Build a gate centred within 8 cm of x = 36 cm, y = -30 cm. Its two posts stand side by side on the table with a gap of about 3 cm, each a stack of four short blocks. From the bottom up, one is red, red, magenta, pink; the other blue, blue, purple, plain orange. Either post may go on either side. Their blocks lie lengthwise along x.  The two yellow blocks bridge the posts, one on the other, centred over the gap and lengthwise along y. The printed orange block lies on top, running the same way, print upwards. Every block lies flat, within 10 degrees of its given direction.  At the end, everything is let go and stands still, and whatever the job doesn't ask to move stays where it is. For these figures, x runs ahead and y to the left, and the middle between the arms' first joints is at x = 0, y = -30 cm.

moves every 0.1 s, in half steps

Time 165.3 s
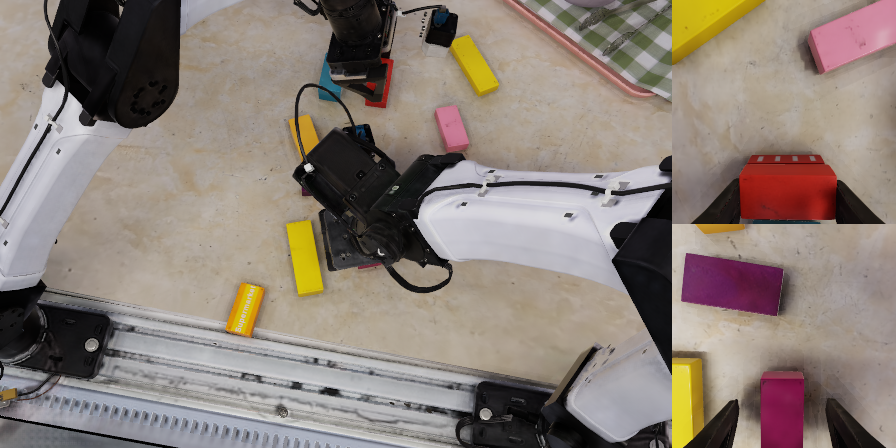C566 R506681321492594534598501520061 L514677375532594494482500402059

R505506495
R505506495
R504502497
hold
hold
hold
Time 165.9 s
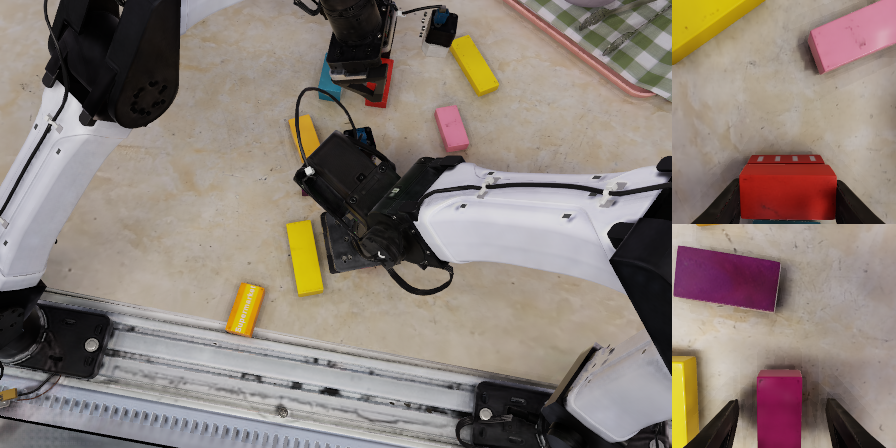C566 R507682321493594533598501520061 L514677375532594494482500402059

L500498500500500500525
L500500500500500500525
L500500500500500500518
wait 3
L498484500502500498500
L500468500503500495500
L500438500507500493500
L500410500510500488500
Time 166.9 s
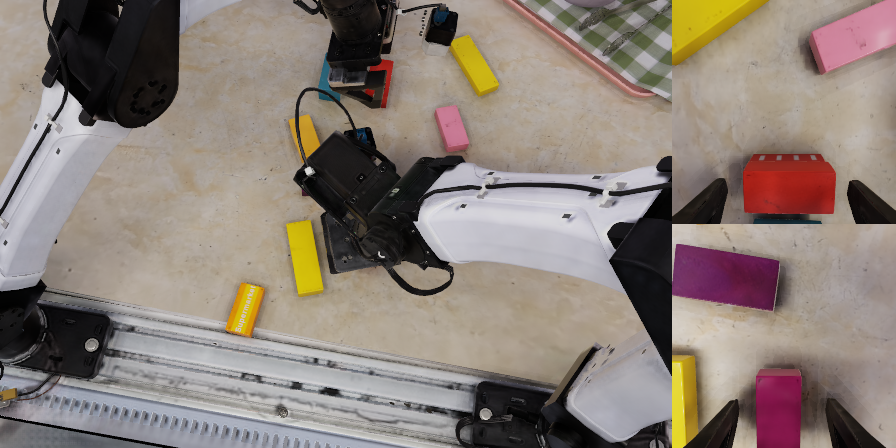C566 R507682321493594533598500520061 L514676376533594494482500402082

L500388500514500485500
L479388485511498484471
L454406470506494487471
L456440471501494492483
R498500498500500500460 L455456476500492490500
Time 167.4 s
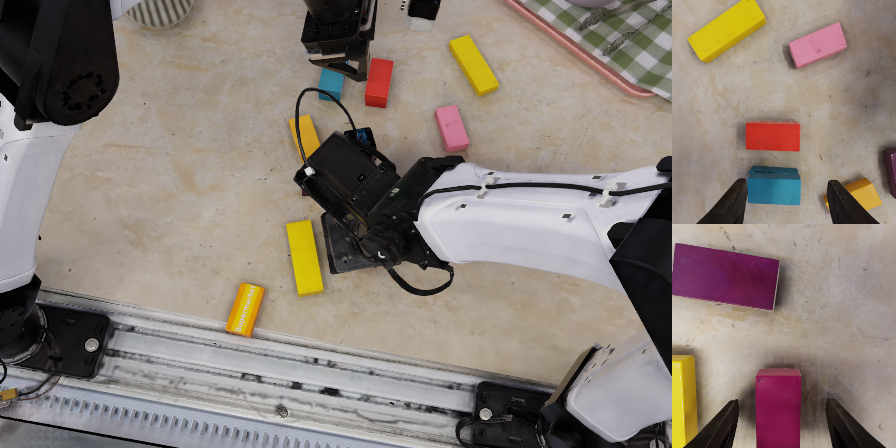C566 R507682321493594533598500520053 L507661372538592498484505401054

R498500500500500500460 L452470472502492487500
R500500500500500500472 L447478465498492490500
R498500500500500500488 L447468467501492486500
R498500500500500500489 L450462472505490481500
R498500500500500500489 L441470464503490483500
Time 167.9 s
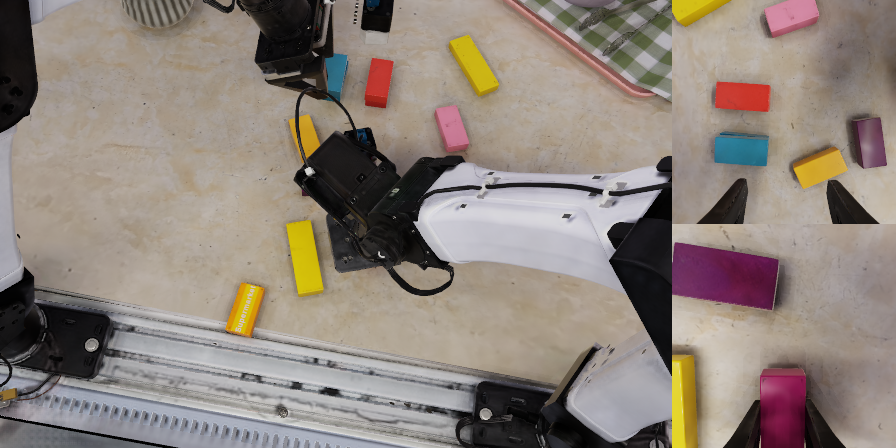C566 R507682321493594533598500520028 L494661364540591497490501401054

R498470500508500509490 L439472464503490483500
R498440502513500516490 L441476464503490483500
R496412503518500523490 L440480462503490483500
R497416531515506518490 L442482462501490486500
R503436552505512507490 L445484463501492486500
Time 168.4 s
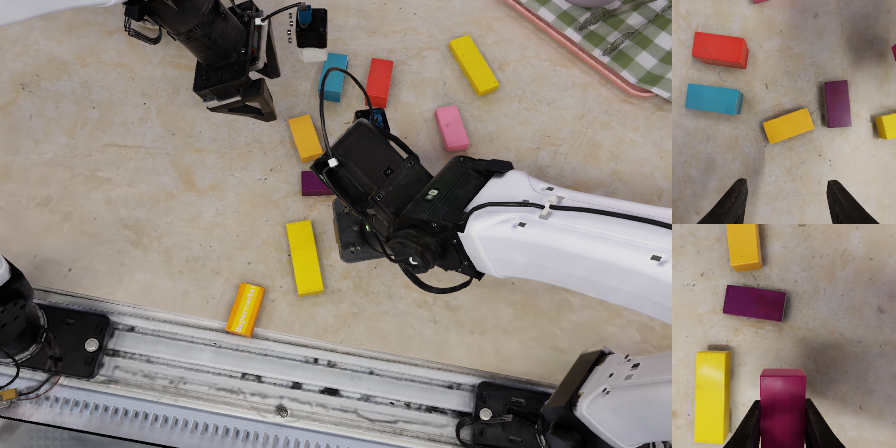C566 R507671322485590541598508519028 L479659355545589499497500400054

R507458564498514498490 L452484468501492486500
R504464579498514498490 L463488474502494487500
R502474581495512497490 L474488478502498489500
R505480584495512497490 L480490481505498491500
R501486563496508499490 L485492486503500493500
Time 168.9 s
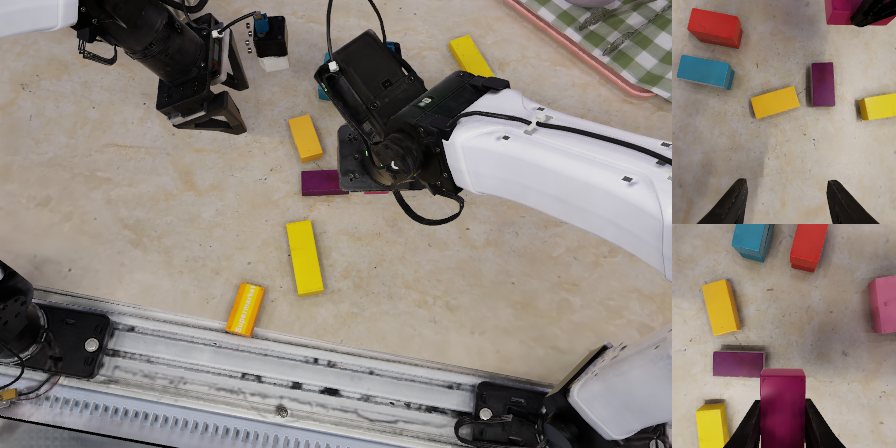C566 R509665339492591541600506506028 L471659351549587500502499400054

R501486563498508500490 L488492488503500493500
R500488569498508498490 L492492491503500493500
R499488587498512498490 L490494488503502495500
R500488571498508500490 L494492489503502495500
R502490569498510500490 L494492491505502495500
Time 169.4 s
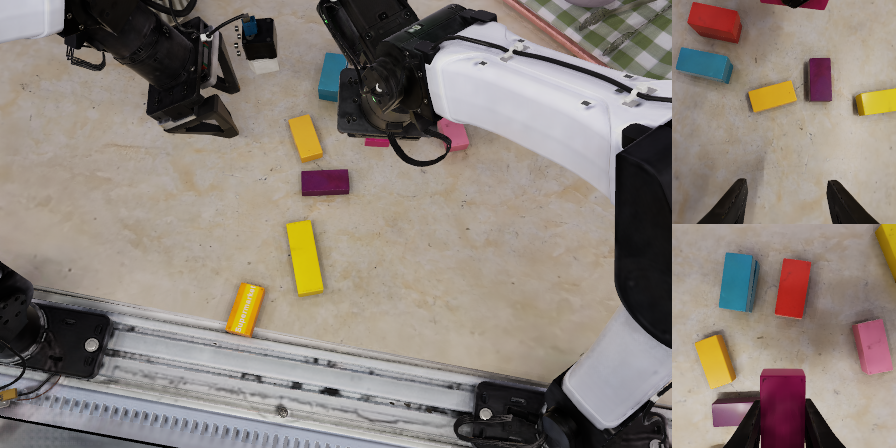C566 R510663352496591540600505498028 L469658350550587501503499400054

R504494570498510498490 L492492489503502495500
R502496589498512498490 L490494488
R502498569498510500490 L494492491503502495500
R506502568498510500490 L496494491
R506508566496512499490 L498494490
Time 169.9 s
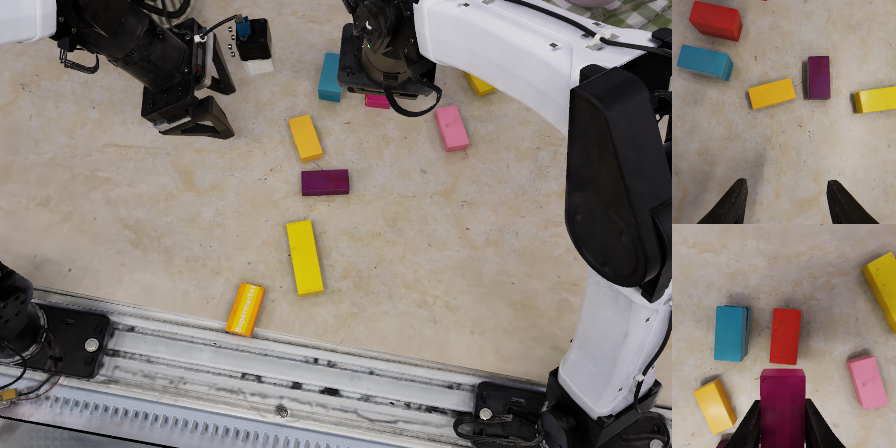C566 R511663366500592539599504489028 L468658350551586501504499400054

R504510577498514498490 L498496490
R506512566498512500490 L499496492
R507522541496508499490 L499494492
R506528523495506497490 L501494496
R501532516495504497490 L502496498
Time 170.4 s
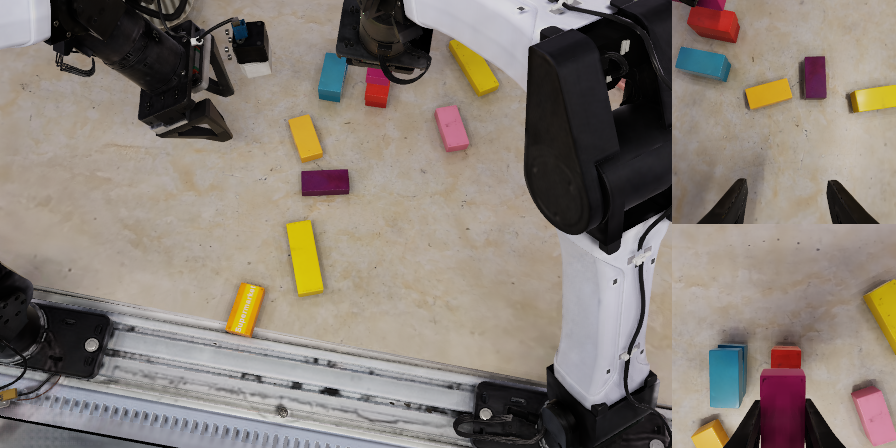C566 R512667375503593536599503484028 L468658349552586501503500400054

R500532514
R501522516
R499516516500502500490
R499516518
R499518518500502500490
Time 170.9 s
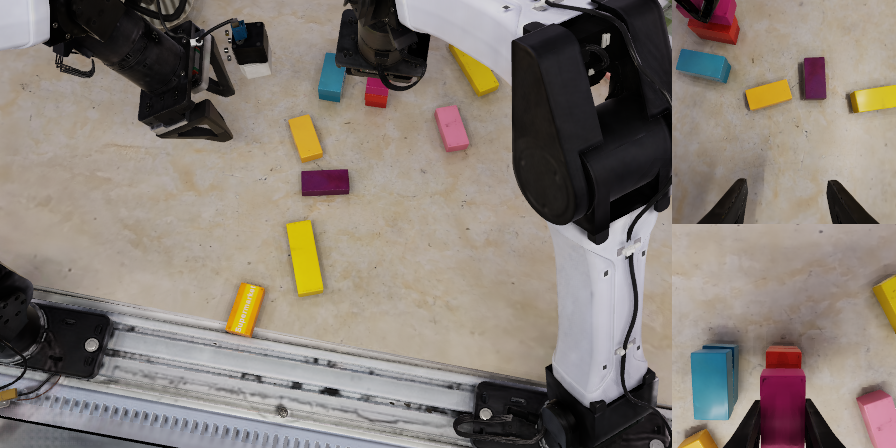C566 R512671375505594533599501484028 L468658348552585502503500400054

R499520516
R497514517500502500490
R497508517
R497504517
R499502514
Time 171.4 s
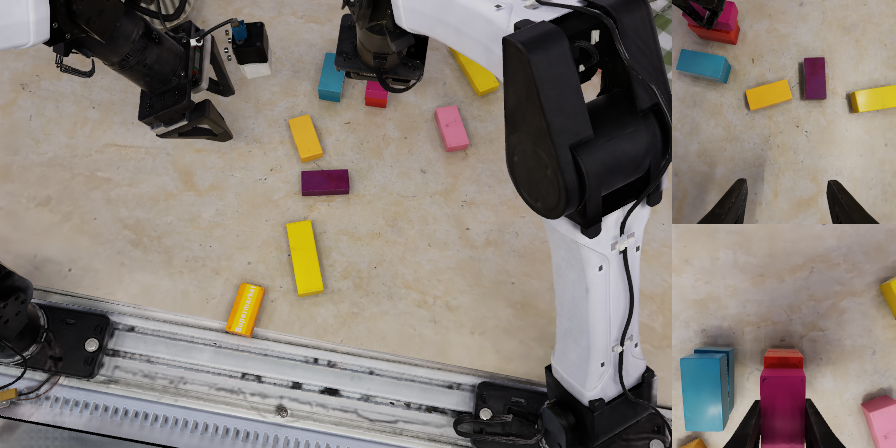C566 R512674375506595532599499484028 L468658348552585502503500400054

R499502514
R499502514
R500502512
R499500506
R499500504
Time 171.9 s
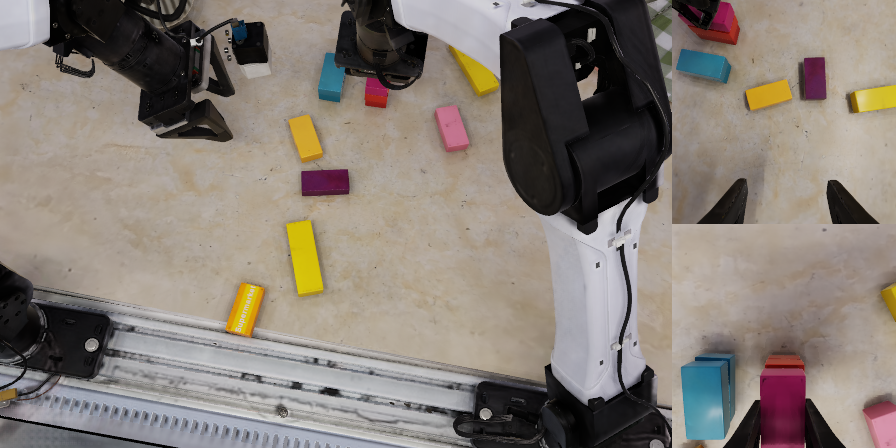C566 R512674377506594532599500483028 L468658348552585502503500400054

hold
hold
hold
hold
R500500500502500500525 L523502492502500498500
R500500500502500500525 L548506483
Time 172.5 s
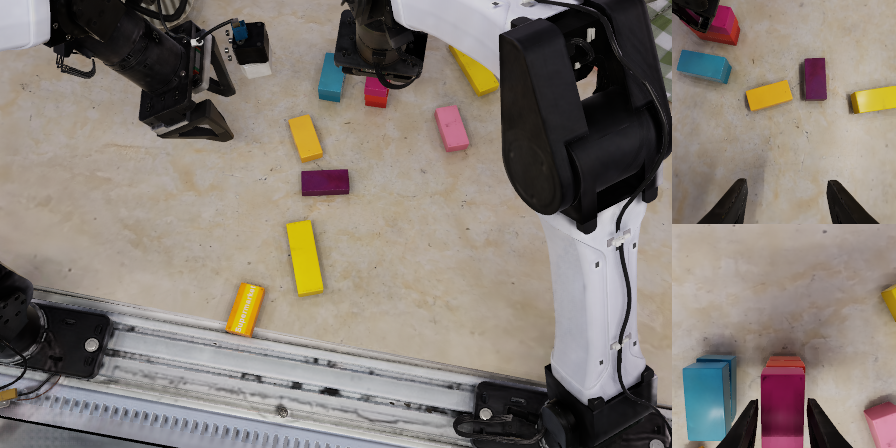C566 R512674377505594533599500483042 L469658348552585502502500400054

R500490500502500502518 L571514477503498493500
R502480498504500501500 L581520477505494493500
R502474498 L575528487503490495500
R502444498511500504500 L574534493505488495500
R500414498516500507500 L575542497505486495500
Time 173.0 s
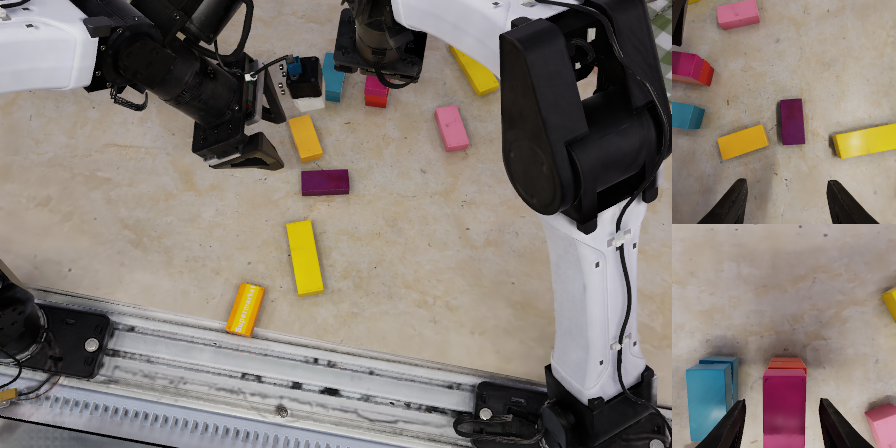C566 R512674377505594533599501483051 L483660341556583501499502400054

R502392498520500511500 L573546497505486495500
R527406479518488507513 L565546503505486495500
R553436458510478500513 L556546508507486493500
R560470451504474497507 L545540510507488495500
R561496453503468495500 L531534513506490497500
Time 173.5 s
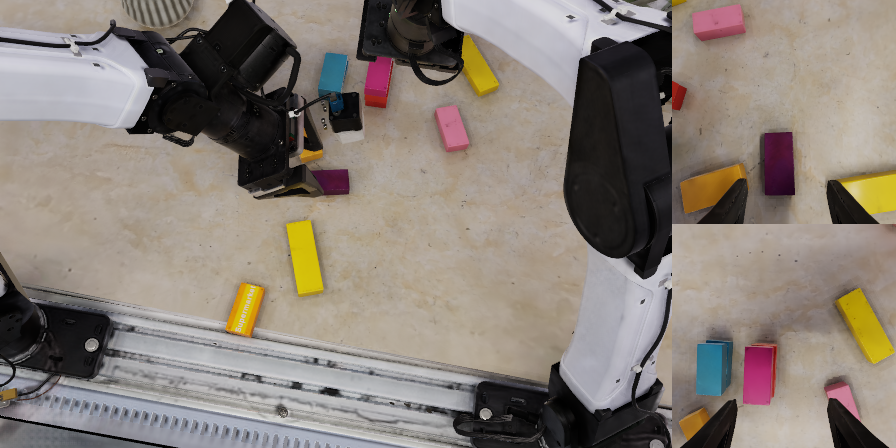C566 R520662373501592540599504488064 L494670337558581503502503400054

R551508456506464497500 L523528514506492497500
R552516452506460499500 L515528514504492499500
R535504469508466501500 L508526511502494502500
R529508479511464502500 L506524509501494504500
R525518479511462502500 L503522508501494504500
